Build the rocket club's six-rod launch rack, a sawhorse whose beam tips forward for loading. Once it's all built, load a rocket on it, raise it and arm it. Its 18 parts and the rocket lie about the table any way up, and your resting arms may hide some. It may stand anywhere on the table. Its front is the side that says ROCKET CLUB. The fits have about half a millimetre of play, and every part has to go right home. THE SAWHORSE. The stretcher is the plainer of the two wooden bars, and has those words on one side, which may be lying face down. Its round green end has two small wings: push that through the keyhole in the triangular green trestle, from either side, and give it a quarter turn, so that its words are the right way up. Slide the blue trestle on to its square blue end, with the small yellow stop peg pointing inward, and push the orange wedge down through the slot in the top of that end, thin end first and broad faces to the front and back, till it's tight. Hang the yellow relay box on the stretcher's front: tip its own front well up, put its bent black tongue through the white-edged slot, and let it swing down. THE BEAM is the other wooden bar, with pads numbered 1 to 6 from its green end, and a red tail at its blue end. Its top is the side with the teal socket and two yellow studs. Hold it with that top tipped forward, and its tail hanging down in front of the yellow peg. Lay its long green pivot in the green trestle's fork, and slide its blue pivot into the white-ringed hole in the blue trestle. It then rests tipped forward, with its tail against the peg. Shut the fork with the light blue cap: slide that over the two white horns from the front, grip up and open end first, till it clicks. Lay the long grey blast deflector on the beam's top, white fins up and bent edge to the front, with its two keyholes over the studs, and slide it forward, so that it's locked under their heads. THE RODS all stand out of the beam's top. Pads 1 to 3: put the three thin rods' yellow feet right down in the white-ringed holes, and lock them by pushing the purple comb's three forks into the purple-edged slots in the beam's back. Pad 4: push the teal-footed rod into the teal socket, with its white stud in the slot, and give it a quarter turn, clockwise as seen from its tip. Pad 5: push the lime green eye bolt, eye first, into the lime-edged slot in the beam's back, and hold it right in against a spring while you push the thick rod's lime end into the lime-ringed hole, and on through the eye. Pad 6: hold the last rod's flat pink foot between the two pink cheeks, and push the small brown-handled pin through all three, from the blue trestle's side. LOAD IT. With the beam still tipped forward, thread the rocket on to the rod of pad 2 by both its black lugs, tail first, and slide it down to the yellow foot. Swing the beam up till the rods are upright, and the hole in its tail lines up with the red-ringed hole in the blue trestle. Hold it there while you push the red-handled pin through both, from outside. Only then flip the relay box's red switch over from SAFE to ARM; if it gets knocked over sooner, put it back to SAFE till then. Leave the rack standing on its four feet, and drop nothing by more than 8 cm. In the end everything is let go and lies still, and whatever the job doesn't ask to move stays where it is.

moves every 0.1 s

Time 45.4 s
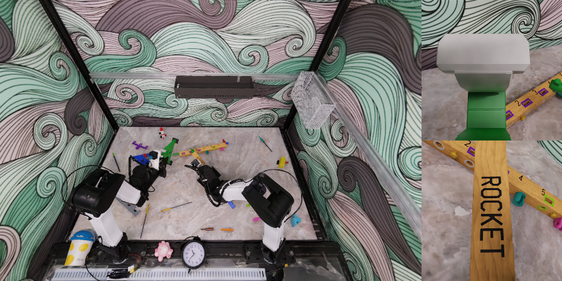C549 R496699379481551584574451546026 L446688388539511591592500461014

R478465501511473494490
R479464501511473494490
R479464500511473494490
R479464500511475495490
R479465500510477497490
